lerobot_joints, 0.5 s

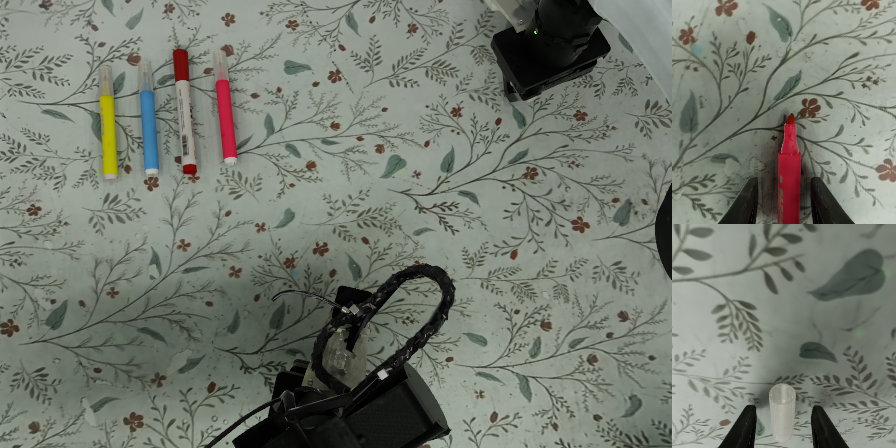R joints 2 142 121 -71 -1 -12, 471 -281 18, -2 0 -100, 26 -97 0, 35. L joints -66 105 57 -25 -17 -42, 191 -14 20, 39 -14 -91, -39 -92 -2, 36. Camera 154 -6 750, 26 -5 -97, -17 -99 0
{"right_j1.pos": 2.5, "right_j2.pos": 141.9, "right_j3.pos": 120.6, "right_j4.pos": -71.4, "right_j5.pos": -0.6, "right_j6.pos": -12.3, "right_grip.pos": 38, "left_j1.pos": -66.5, "left_j2.pos": 105.5, "left_j3.pos": 57.4, "left_j4.pos": -24.9, "left_j5.pos": -17.4, "left_j6.pos": -41.8, "left_grip.pos": 38}

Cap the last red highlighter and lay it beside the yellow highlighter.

{"right_j1.pos": 2.5, "right_j2.pos": 141.3, "right_j3.pos": 118.9, "right_j4.pos": -70.7, "right_j5.pos": -0.5, "right_j6.pos": -13.1, "right_grip.pos": 39, "left_j1.pos": -66.4, "left_j2.pos": 105.5, "left_j3.pos": 56.9, "left_j4.pos": -23.7, "left_j5.pos": -16.3, "left_j6.pos": -41.4, "left_grip.pos": 38}
